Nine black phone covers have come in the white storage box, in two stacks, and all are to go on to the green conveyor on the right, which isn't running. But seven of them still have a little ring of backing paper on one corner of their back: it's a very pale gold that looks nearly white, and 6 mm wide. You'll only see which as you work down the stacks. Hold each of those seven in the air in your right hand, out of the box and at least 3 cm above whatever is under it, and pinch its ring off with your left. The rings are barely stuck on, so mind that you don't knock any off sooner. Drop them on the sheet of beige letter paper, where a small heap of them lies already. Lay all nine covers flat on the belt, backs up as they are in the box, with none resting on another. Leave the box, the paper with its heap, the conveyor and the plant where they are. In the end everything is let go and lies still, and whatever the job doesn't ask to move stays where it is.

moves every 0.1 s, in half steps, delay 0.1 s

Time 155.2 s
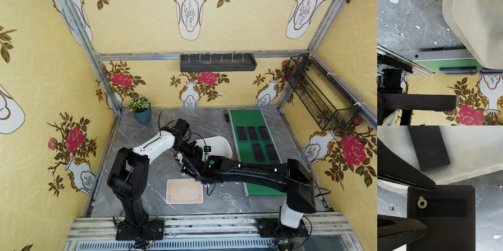C550 R517687335504587548600499494047 L515683345573565480525502597019

L504516501
L502516500
L502512500
L502506500
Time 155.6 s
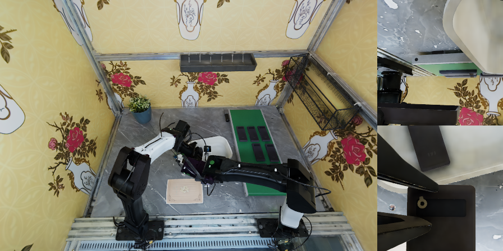C550 R517688335504588548600498494047 L515684345574564480525502597019

hold
hold
hold
hold
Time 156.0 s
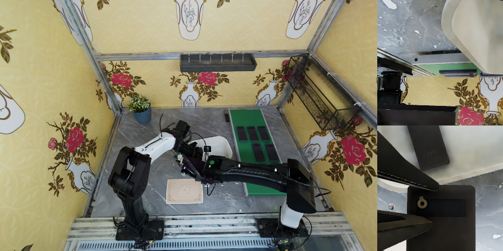C550 R517688335504588548600498494047 L516685345574564480526501597019

L500502500502500502480
L500502500502500502480
L498502498500500502493
L498502502
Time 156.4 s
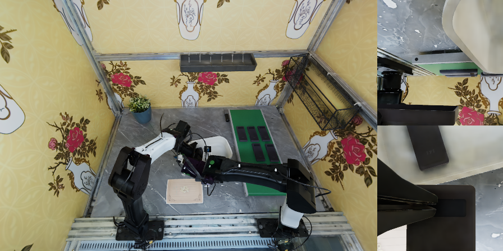C550 R518688334504588548600498494047 L516685345574564479526501597003

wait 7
L493486503
L489472504
R525500519 L462472505501500504498
R553504534 L438476503503502507498
R577510544 L416484501504502511498
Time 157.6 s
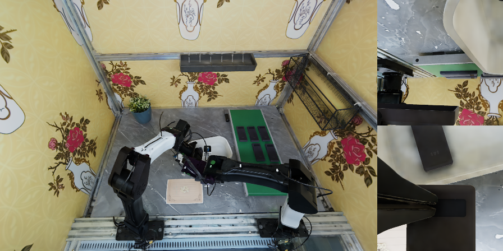C550 R516687335498587549600504497047 L514683346573565479526501596003

R582514541500502488490 L423490496502500511498
R574514542500498490490 L428496481504502513498
R566520538500494490490 L437500468508506512498
R578526542496492489490 L429504463510506514498
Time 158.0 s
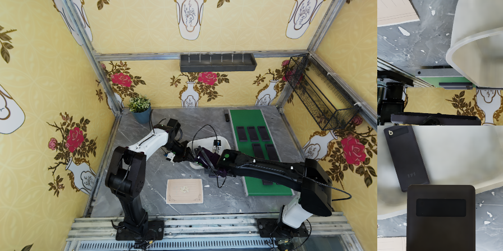C550 R528686342501587550600503494047 L503686347567571481524504597003

R565524536496494491490 L442500473508504512498
R561522533495492495490 L451510469508504512498
R561524533493492495490 L459520458510504512498
R571528537493490495490 L455530447510502514498
